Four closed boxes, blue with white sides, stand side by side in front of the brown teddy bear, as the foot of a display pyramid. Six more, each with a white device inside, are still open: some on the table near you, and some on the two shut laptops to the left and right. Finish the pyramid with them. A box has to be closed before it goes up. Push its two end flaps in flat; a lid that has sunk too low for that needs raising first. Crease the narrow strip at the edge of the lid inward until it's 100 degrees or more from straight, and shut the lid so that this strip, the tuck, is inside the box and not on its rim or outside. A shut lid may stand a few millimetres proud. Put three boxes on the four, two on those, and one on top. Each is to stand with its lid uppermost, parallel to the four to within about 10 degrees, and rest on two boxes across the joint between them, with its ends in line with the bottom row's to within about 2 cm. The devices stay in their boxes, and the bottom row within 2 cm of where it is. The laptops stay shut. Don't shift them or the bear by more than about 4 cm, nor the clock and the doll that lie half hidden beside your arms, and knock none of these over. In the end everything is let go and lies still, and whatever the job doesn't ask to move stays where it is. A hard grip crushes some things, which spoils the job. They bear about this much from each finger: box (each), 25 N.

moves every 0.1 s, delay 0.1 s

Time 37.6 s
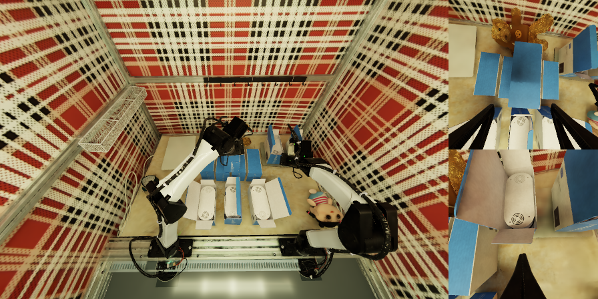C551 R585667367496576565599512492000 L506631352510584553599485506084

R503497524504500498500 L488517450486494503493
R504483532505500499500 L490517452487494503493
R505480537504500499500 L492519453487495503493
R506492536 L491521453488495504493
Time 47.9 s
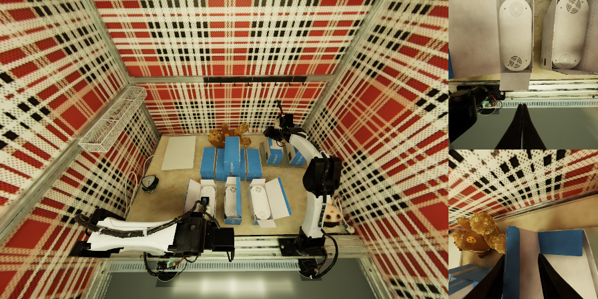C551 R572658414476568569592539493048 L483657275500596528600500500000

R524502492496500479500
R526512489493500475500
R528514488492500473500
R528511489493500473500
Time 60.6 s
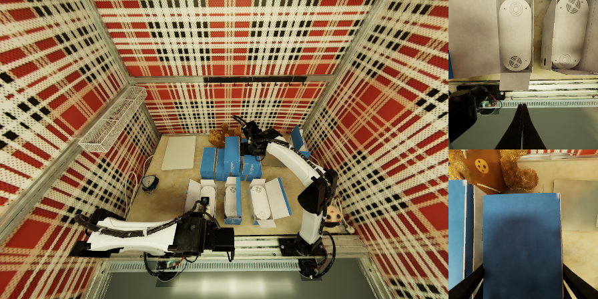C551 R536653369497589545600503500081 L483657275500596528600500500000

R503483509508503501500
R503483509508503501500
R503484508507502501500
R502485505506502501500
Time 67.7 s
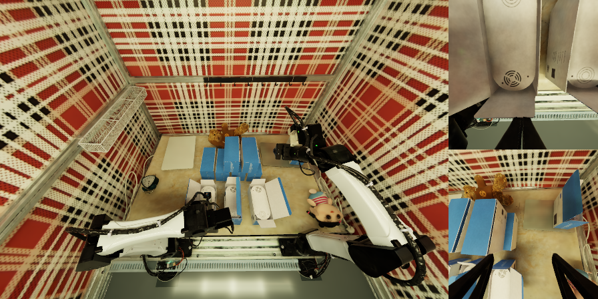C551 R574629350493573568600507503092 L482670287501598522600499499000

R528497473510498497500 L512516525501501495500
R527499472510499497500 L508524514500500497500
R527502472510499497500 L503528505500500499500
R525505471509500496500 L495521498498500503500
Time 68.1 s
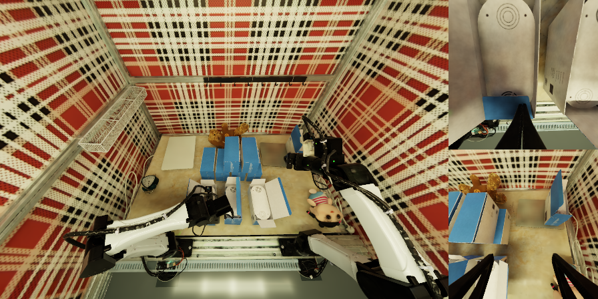C551 R584630340496568573600504502092 L483674292503597523600497500000

R523507471509500496500 L486520493496500507500
R513504482508498497500 L483505492495502510500
R506501493506498498500 L481490490494504511500
R500497502504497499500 L480481490493505511500
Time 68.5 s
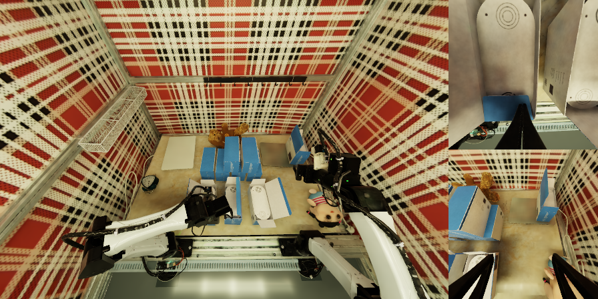C551 R590631331500563577600501500092 L483674292502597522600498499000

R499498504503498499500 L487475503492506509500
R499499503 L497474519492507505500
R500498503 L501481525492507503500
R500499502 L501487528491507504500
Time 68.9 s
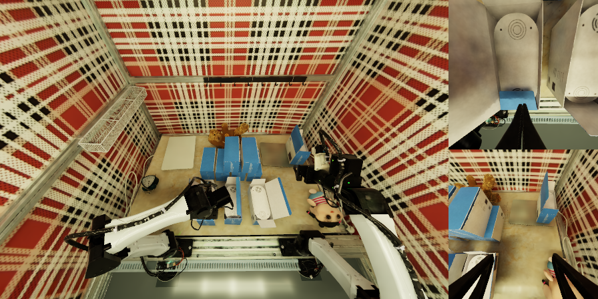C551 R590631332499563578600500501092 L481666297496599517600504497000

L499489530490506505500
L500490530491504505500
L501491532492503504500
L501492533493503503500
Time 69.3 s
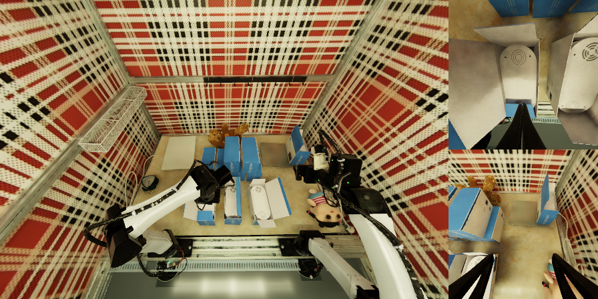C551 R590631332498562578600500502092 L482663309492599510600508496000

L502491537493501502500
L501494524495502501500
L501497524496502501500
L499498526496502501500
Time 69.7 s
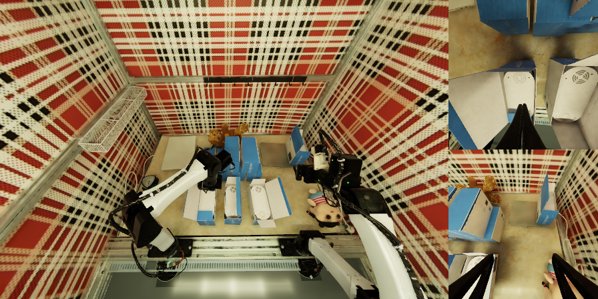C551 R590631332499562578600500502092 L482661320490599506599510496000

L501498536
L501503541499500500500
L502506539500500499500
L503508539501500499500
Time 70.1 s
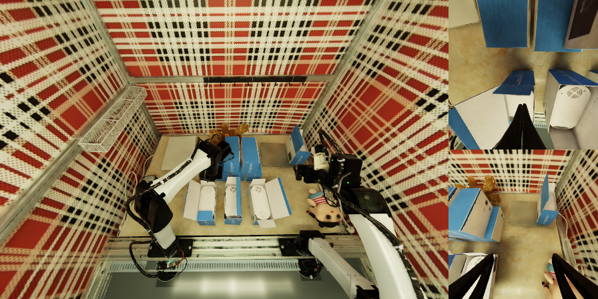C551 R590631332499562578600500502092 L483661333490599505599510498000

L505518530503498497500
L506529520504497496500
L503520495503497497500
L500507478503497497500
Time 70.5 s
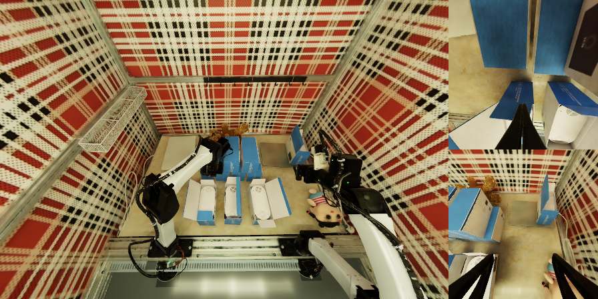C551 R590631332499562578600500502092 L483669338490599504599510500000

L501492480504497496500
L504490478506498495500
L506499478505498495500
L505515476502499497500
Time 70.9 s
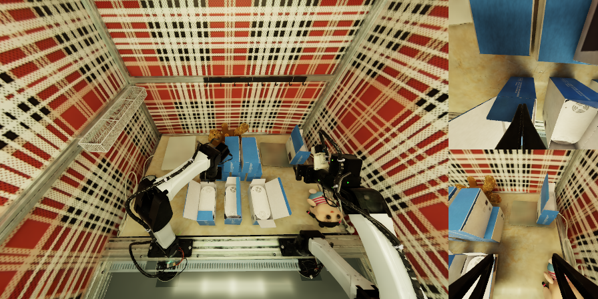C551 R590631332499562578600500502092 L482668330492599507600508502000

L506521481502500497500
L506524490502500497500
L504526496501500498500
L499518494498500500500
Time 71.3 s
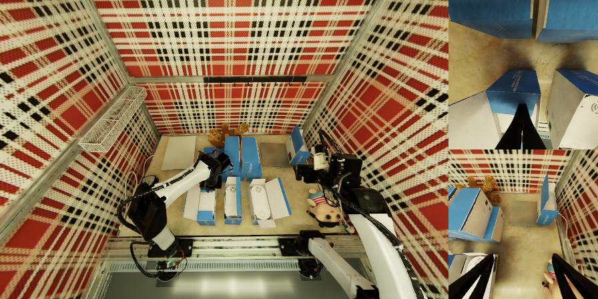C551 R590631332499562578600500502092 L482675325491599506600509500000

L493517487494500504500
L491502486494499505500
L489487486495499505500
L487473485495498506500
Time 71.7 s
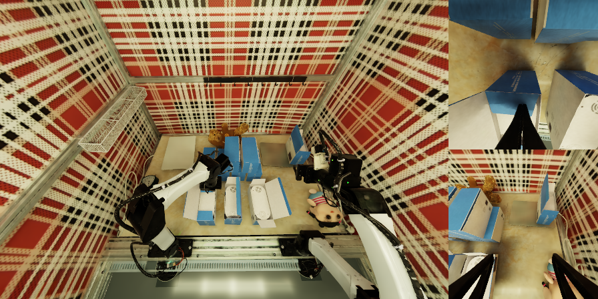C551 R590631332499562578600500502092 L481674324490599506600510501000

L489470487497498505500
L493471494505498503514
L494476495511499503508
L495476498516499503508
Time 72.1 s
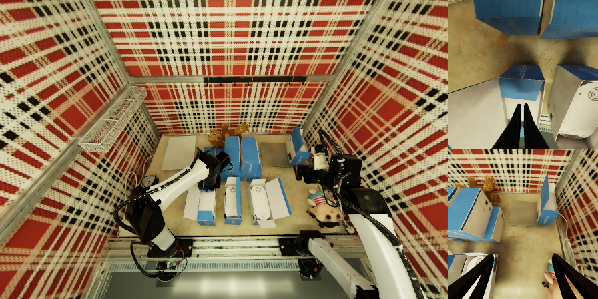C551 R590631332499562578600500502092 L480667322487599507599513501010

L496475501520498502500
L494475493522499503518
L493476485523500504515
L494482488518500503508
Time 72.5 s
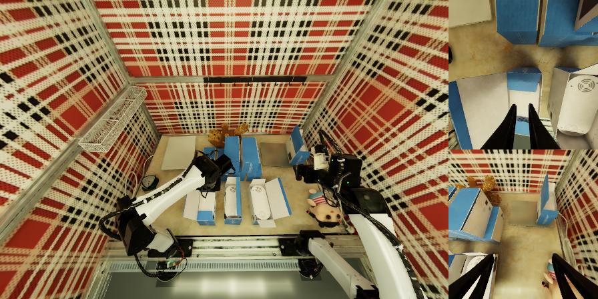C551 R590631332499562578600500502092 L480659318485596525599515501026

L493482490517500503514
L492485491516499504514
L492487488515500504508
L493489490512500503500
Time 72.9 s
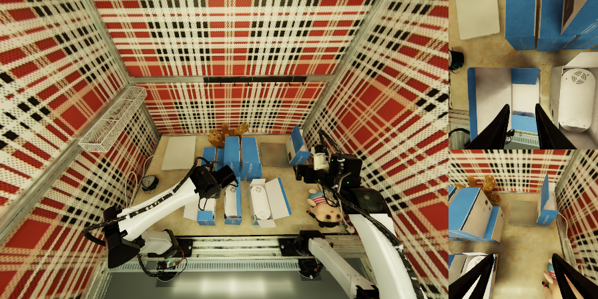C551 R590632332499562578600500502092 L481654314485590540599516499040

L491489494511499503514
L492491495510499503514
L493492493509500503508
L493492494509500503500
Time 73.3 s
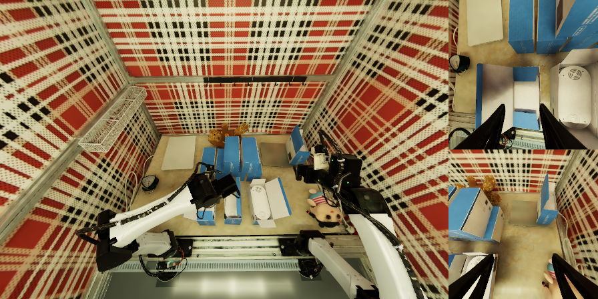C551 R590632332499562578600500502092 L481652311485587548598518499053

L492492495509500502500
L493493495508500502500
L493493494508500502500
L493494497507499502500
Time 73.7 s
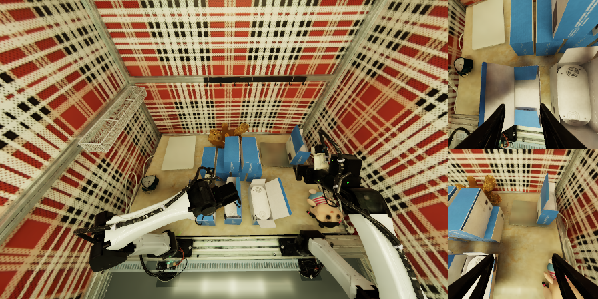C551 R590632332499562578600500502092 L481650309485583553598519498053

L493496499505499502500
L492498501504498502500
L493498501503499502500
L494499501503499501500
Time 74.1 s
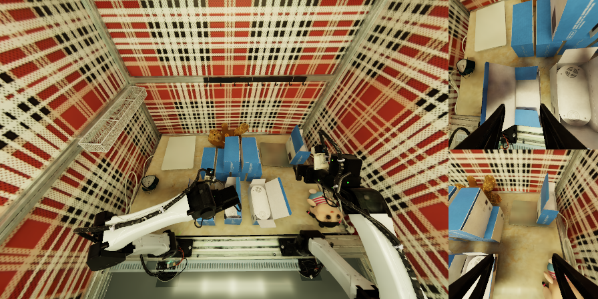C551 R590632332499562578600500502092 L480649308484582555598519499053

L494499501
L495499500
L498498500
L499499500
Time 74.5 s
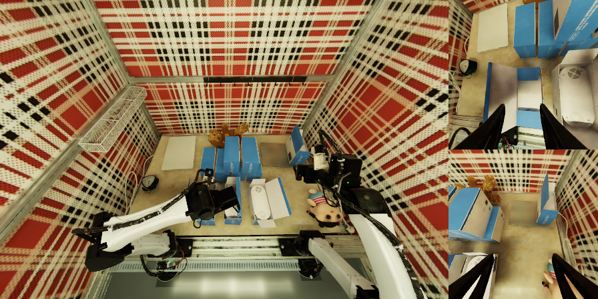C551 R590632332499562578600500502092 L479649308484581557598520500053

hold
hold
hold
L492499508503503501500
L485497517506507502500
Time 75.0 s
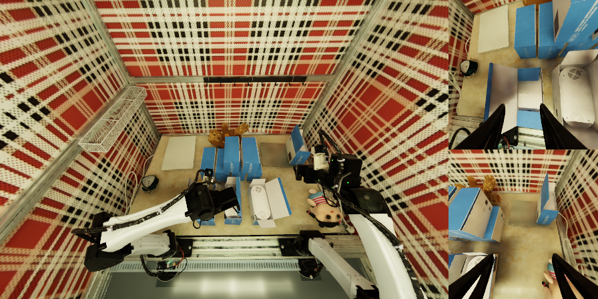C551 R590632332499562578600500502092 L478649308483580557598521500053

L477496521508508501500
L475494524509508500500
L477494523509508499500
L479495524509508499500
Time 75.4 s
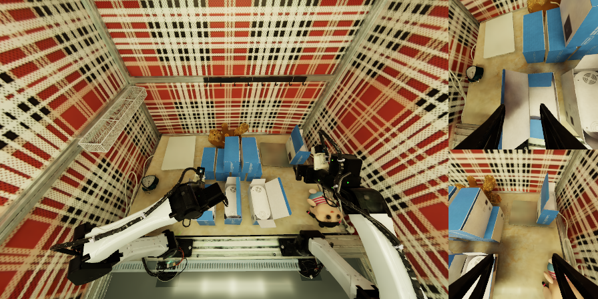C551 R590632332499562578600500502092 L467649313484576563597522498053

L484499524509506498500
L487504523509504497500
L498514519506502496500
L506522516505501494500
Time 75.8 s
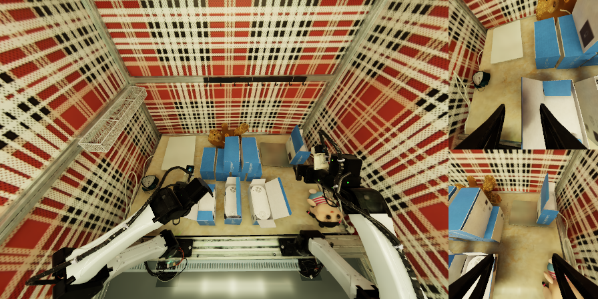C551 R590632332499562578600500502092 L457651318483571568597524500053

L510528512503501494500
L508530510502499494500
L513516506501498494500
L521504504501497495500
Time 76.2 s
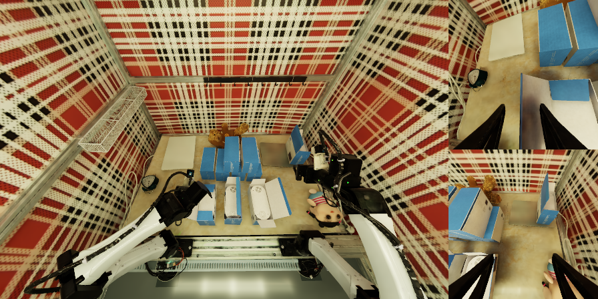C551 R590632332499562578600500502092 L456662318480572567597525501053

L530495504502498495500
L533490505502499495500
L534486506503499495500
L534483506502501496500
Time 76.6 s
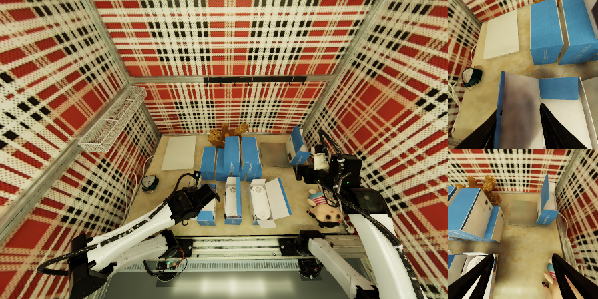C551 R590632332499562578600500502092 L464662318480573566597525501053

L519488506502502497500
L500493507502502499500
L489502506504500503500
L487508507505498507500
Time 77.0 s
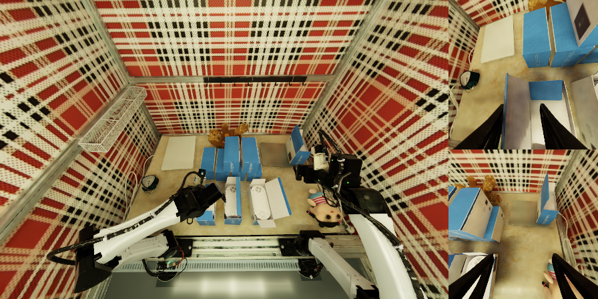C551 R590632332499562578600500502092 L466660319481572567597525500054

L493517506503499512500
L497521506502499516500
L500517503500500512500
L502511500499501506500
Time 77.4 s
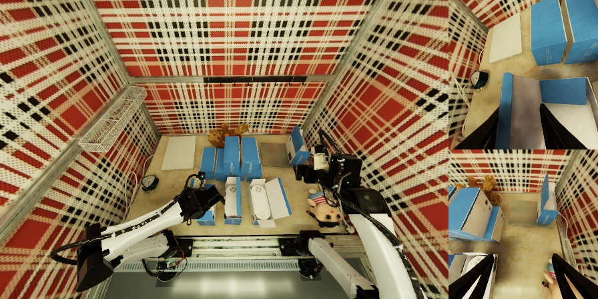C551 R590632332499562578600500502092 L462666319468567567590543501054

L511500498497501497495
L517491496495500494495
L524493496494501488495
L528498496494501484500
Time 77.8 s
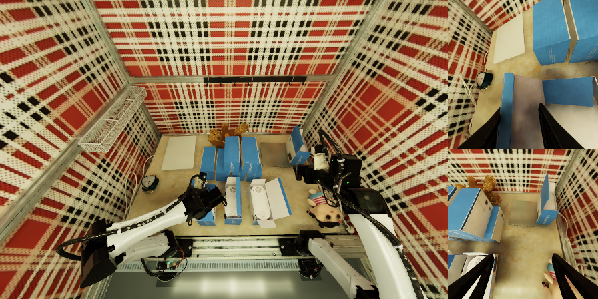C551 R590632332499562578600500502092 L464664319470568567591540501049

L526504496494500481500
L529505496494500479500
L530501497496500475500
L531498499497500473500
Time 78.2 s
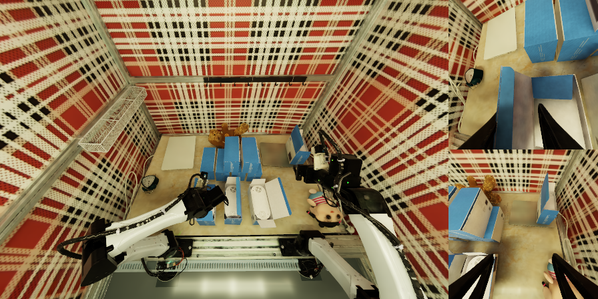C551 R590632332499562578600500502092 L468665317478574563596529500048

L529495498500500472495
L527494498502500473495
L524496498503501480494
L523497498502501486500
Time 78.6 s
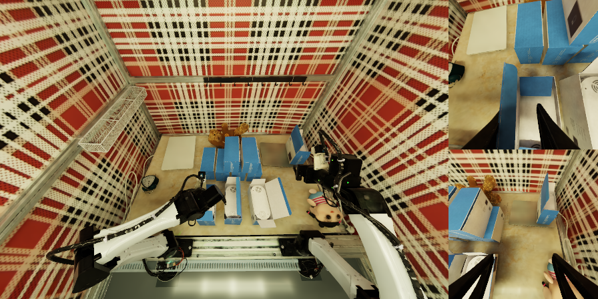C551 R590632332499562578600500502092 L473663316493576565600508501042

L523498498502502491500
L521499498501501493500
L519499499501501495500
L518497500502500496500
